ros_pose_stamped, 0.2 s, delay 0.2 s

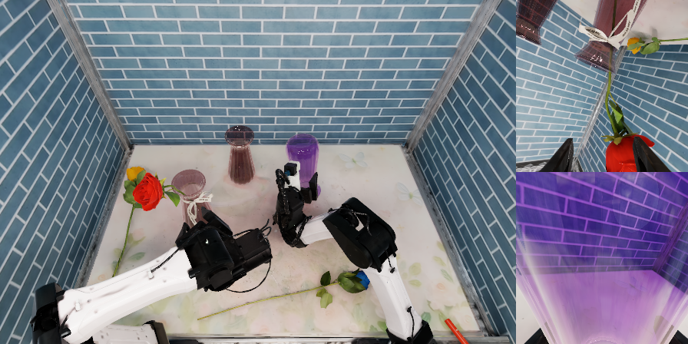R 495 -101 132, 90 -43 1, -42 -87 26, 79. L 237 196 290, 85 41 -34, -52 75 -40, 51. Camera -119 58 893, 64 -1 -77, -1 -100 0
right_pose: {position: {x: 0.4954, y: -0.1005, z: 0.1322}, orientation: {x: 0.702, y: -0.064, z: 0.665, w: 0.246}}
right_gripper: {position: 0.0789}
left_pose: {position: {x: 0.2367, y: 0.1962, z: 0.2898}, orientation: {x: -0.353, y: 0.738, z: 0.002, w: 0.575}}
left_gripper: {position: 0.0512}

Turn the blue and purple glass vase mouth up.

right_pose: {position: {x: 0.4885, y: -0.1046, z: 0.1626}, orientation: {x: 0.710, y: -0.033, z: 0.649, w: 0.271}}
right_gripper: {position: 0.0601}
left_pose: {position: {x: 0.2368, y: 0.1960, z: 0.2898}, orientation: {x: -0.352, y: 0.738, z: 0.002, w: 0.575}}
left_gripper: {position: 0.0517}
